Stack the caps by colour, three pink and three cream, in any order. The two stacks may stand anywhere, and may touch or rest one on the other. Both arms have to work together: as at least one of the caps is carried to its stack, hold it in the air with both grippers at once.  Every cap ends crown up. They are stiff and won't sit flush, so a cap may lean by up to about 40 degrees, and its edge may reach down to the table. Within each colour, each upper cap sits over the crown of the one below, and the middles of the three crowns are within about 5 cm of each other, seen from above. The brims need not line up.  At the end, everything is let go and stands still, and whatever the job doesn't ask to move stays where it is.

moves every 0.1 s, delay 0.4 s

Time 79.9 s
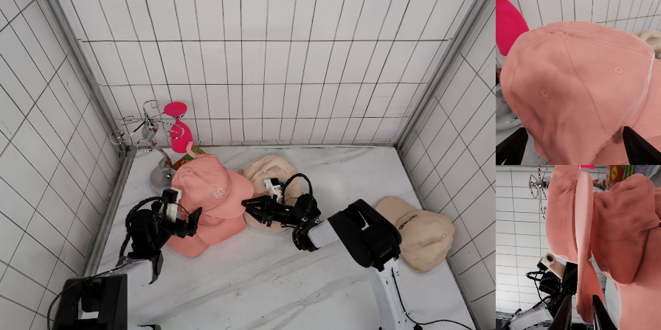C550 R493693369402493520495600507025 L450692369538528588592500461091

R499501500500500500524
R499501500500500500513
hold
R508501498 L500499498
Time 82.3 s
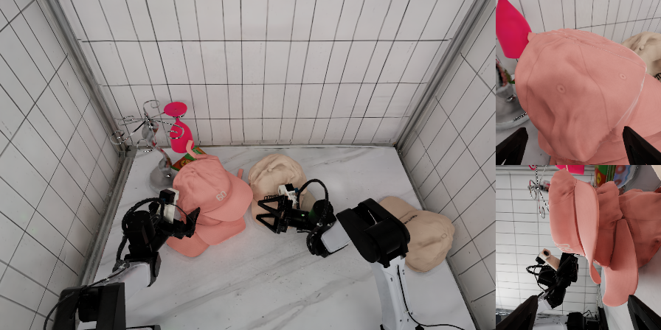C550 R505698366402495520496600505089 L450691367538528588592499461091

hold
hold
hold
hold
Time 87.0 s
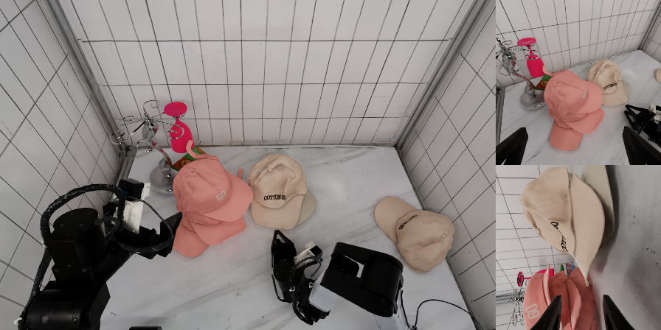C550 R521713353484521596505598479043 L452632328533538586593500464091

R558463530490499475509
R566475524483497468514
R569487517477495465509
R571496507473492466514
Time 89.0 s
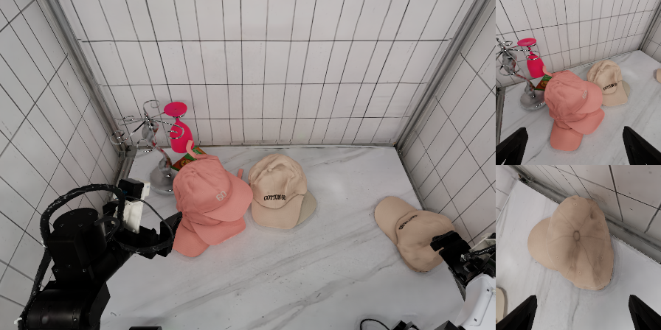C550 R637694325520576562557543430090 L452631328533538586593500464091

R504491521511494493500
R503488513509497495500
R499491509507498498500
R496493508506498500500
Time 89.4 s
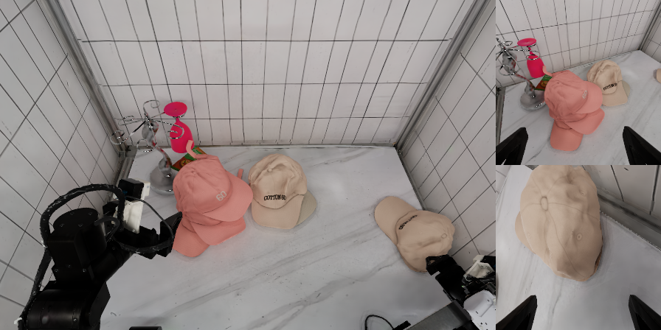C550 R632708325509572569564549441090 L452631328533538586593500464091

R495494507505498501500
R496494506505498501500
R498495503503499500500
R498497502
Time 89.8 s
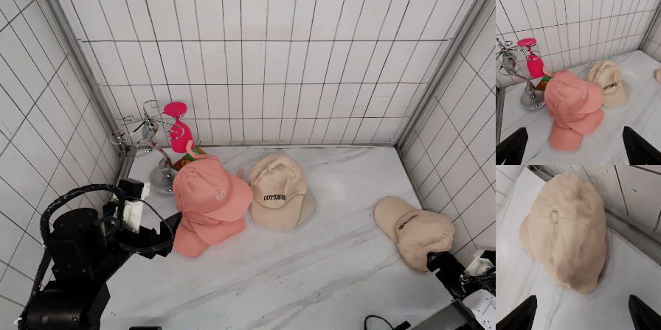C550 R634706327512569572566548443090 L452631328533538586593500464091

hold
hold
hold
hold
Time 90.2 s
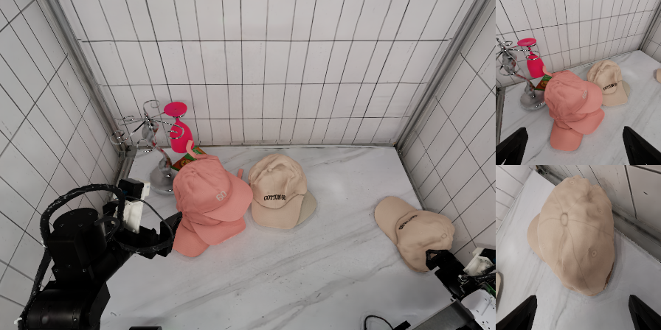C550 R633705328510566574567551446090 L452631328533538586593500464091

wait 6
R507508508499499500500
R512516518498498500500
R513521525
R515517527500500497500
R517507524503502494500
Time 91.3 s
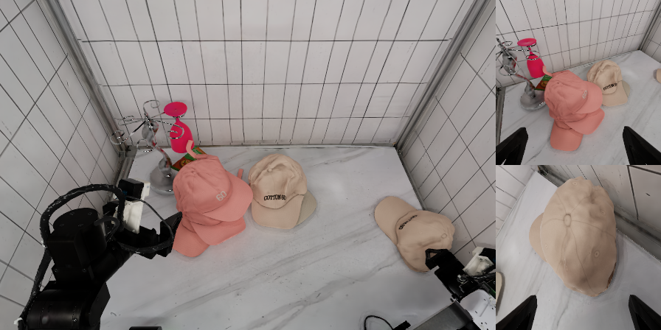C550 R633705329510566575567551446090 L452631328533538586593500464091

R517505520503503494500
R514503513502503496500
R510502508501503497500
R508500504501502498500
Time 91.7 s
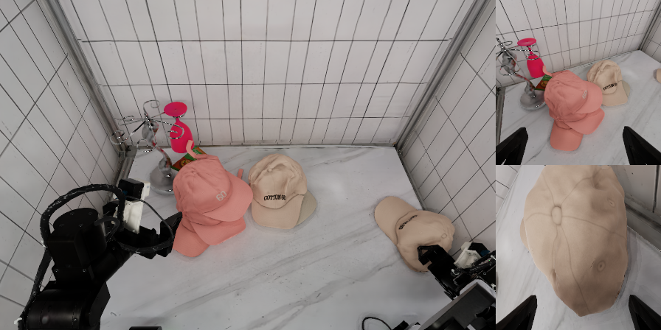C550 R634713336504568573568551448090 L452631328533538586593500464091

R507499502
R505501501500502499494
R504501500500502499494
R504501500
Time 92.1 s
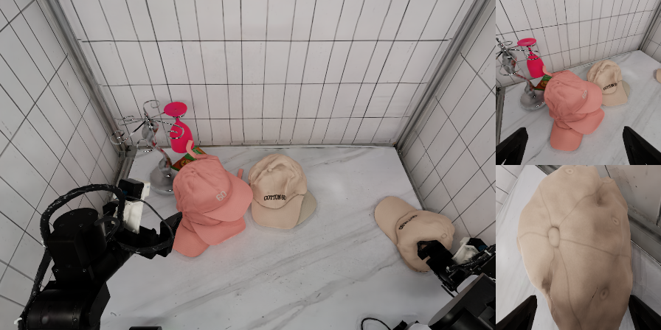C550 R636714339507567574569551448090 L452631328533538586593500464091

R503502500
R502502500
hold
R500500499500500500493
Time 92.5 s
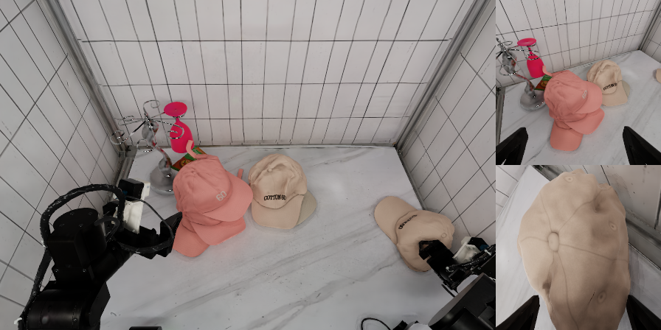C550 R637714340508566574569550447085 L452631328533538586593500464091

R500500500500500500493
hold
hold
hold
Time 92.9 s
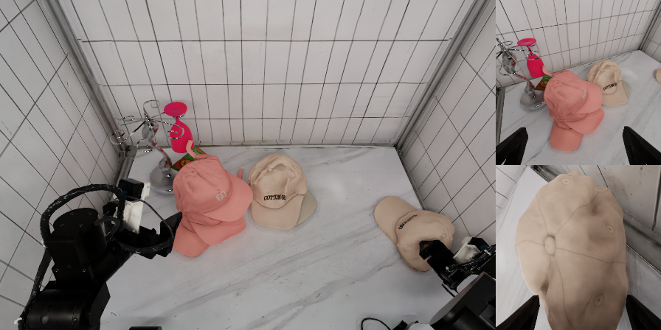C550 R637714340509566574568550447082 L452631328533538586593500464091

hold
R500500499499500500495
R500500500500500500495
hold
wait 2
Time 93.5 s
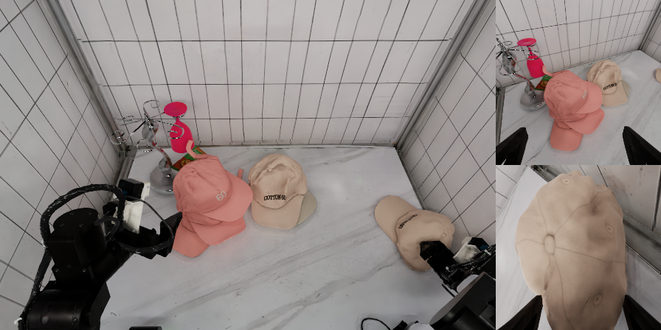C550 R637714340509566574568550447078 L452631328533538586593500464091

hold
R500500499499500500495
R500500499499500500495
hold
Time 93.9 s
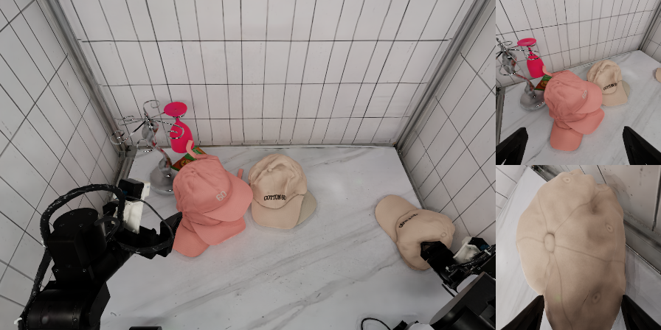C550 R637714340509566574568550447075 L452631328533538586593500464091

hold
hold
hold
R500500499499500500493
R499500500500499500493
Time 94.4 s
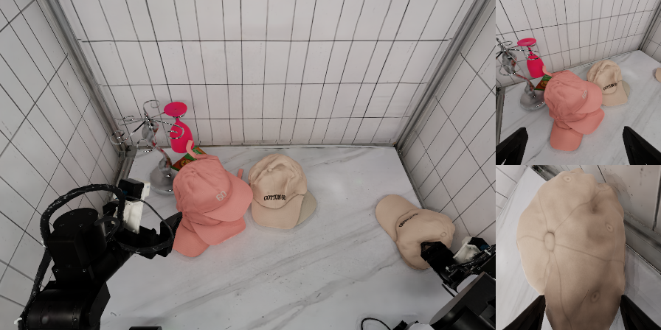C550 R637714340509566574568550447073 L452631328533538586593500464091

R499500500500500500494
R500500500500500500504
hold
R499500500500500500490
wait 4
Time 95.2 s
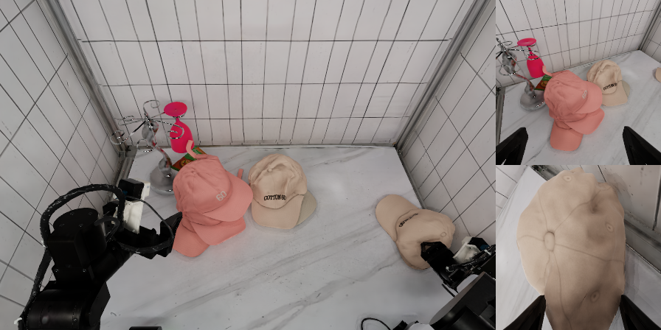C550 R637714340509566574568550447072 L452631328533538586593500464091

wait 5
R500495500
R500490500
R501478500
R503467501
R504451504
R505441506503498498490
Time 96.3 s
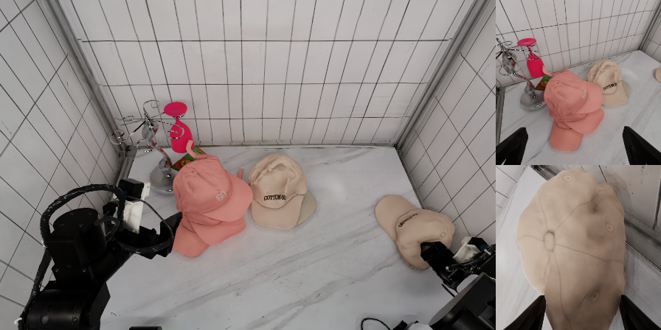C550 R636714339509567574568550446072 L452631328533538586593500464091

R502455505503498499490
R500475503
R497493501501499503490
R499496502
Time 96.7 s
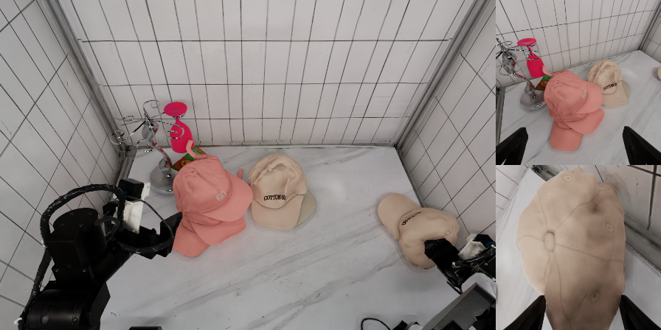C550 R637703339510568572568548445072 L452631328533538586593500464091

R502492504503499500490
R504491506504499499490
R504490506504499498490
R504490506504499498490
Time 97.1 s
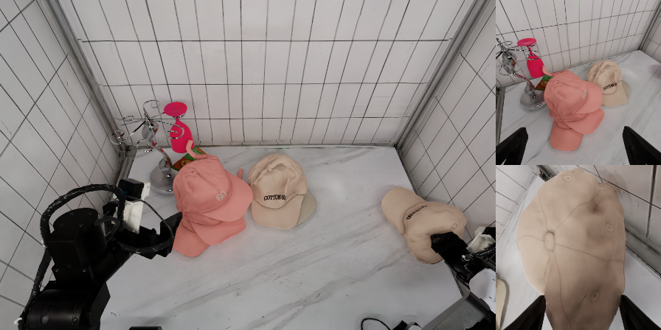C550 R636699338509570571567549444072 L452631328533538586593500464091

R503492505504499499490
R503494504503499499490
R502497502
R501499502
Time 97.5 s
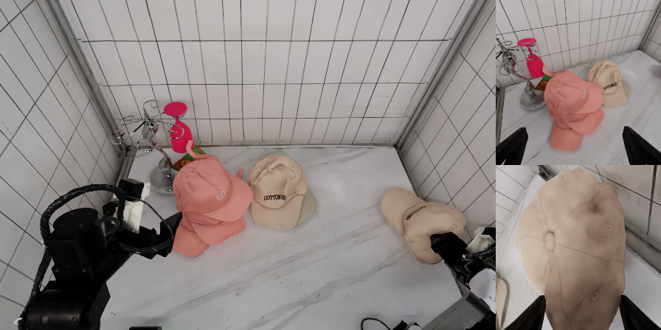C550 R636698339509569572568549445072 L452631328533538586593500464091

hold
hold
hold
hold
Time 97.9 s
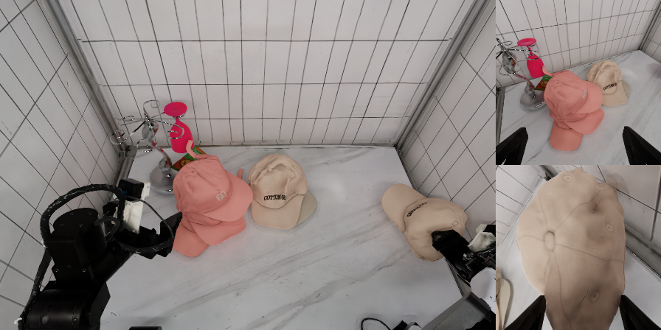C550 R637696340508567574569550447072 L452631328533538586593500464091

R492496505
R484491511
R477474516498499500490
R475458518498499500490
R476438516496498500490
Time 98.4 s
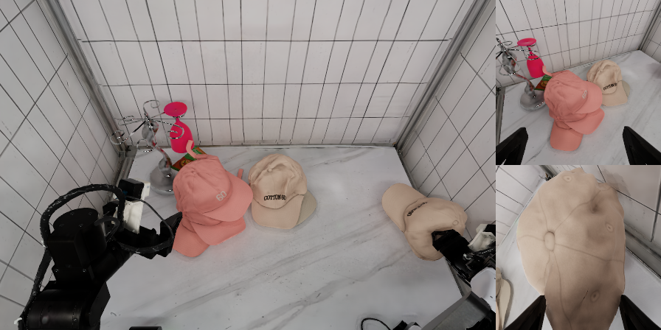C550 R637696340508567574569550447072 L452631328533538586593500464091

R473431510493498502490
R465433505488495504490
R457441500484493506490
R446460505479491507490
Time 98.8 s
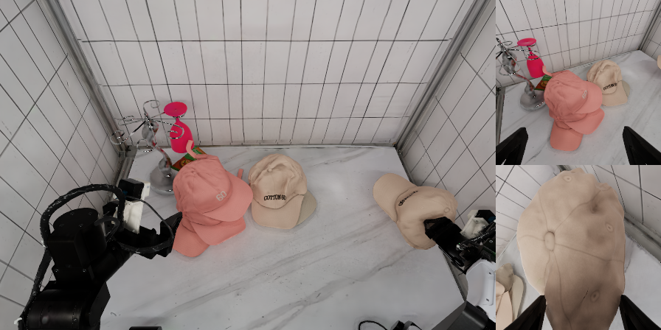C550 R629683349504565576573550453072 L452631328533538586593500464091

R439475509476490507490
R432492516476490504490
R433501521477491501490
R434510524479493498490
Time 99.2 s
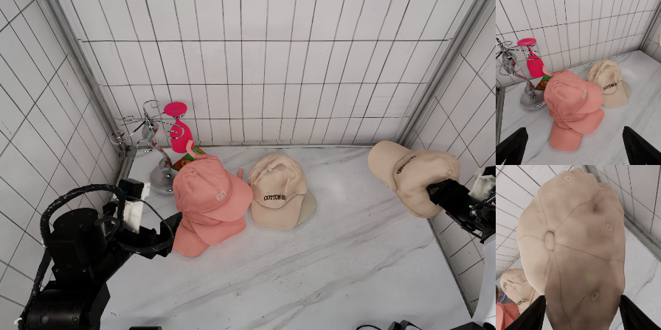C550 R617654357496566575579548462072 L452631328533538586593500464091

R437513527482495496490
R438517528486497494490
R439519528489497493490
R439523528491498492490
